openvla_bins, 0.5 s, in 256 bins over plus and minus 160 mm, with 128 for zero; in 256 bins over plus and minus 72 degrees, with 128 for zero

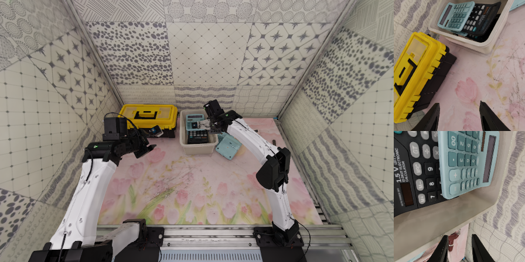R 85 -35 815, -7 1 100, -7 -100 0, 31. L -206 46 640, 32 -5 95, 50 86 -12, 50. Camera 799, 0 -63 -77

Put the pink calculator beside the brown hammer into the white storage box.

236 129 175 120 128 123 19 128 128 128 128 128 128 137
